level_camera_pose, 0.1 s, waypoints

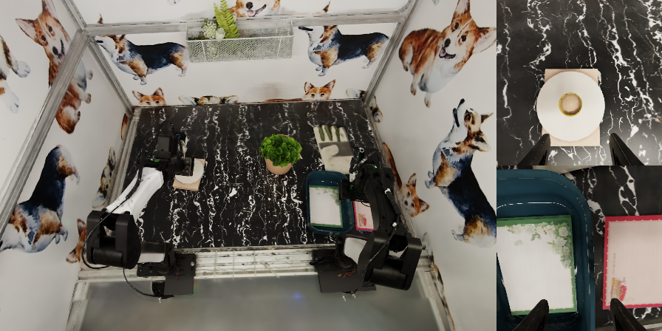R 340 878 398, 5 98 20, 99 -2 -13, 58. L -262 852 523, 8 83 55, 99 0 -14, 55. Camera 983, -2 86 52, 100 3 0
R585720349505598520599498487058 L435713381508583555599500486055

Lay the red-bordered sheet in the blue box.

R603719349501598518600500498058 L435713381508583556599500486057
